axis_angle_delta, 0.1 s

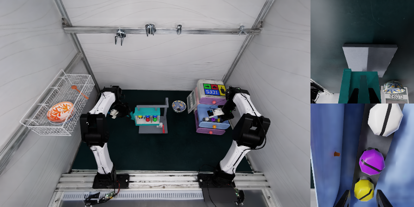R 349 -401 139, -2 0 -100, 100 5 -2, 36. L 365 227 144, -2 -42 -91, 100 0 -2, 10. Camera -125 64 865, 64 -2 -76, -1 -100 1

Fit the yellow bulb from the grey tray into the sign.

right position: 0.2 0.0 -0.7; rotation: -0.15 -0.99 0.01 0.8; gripper: 3.6
left position: 0.0 0.0 0.0; rotation: 0.00 0.97 -0.25 0.1; gripper: 0.0
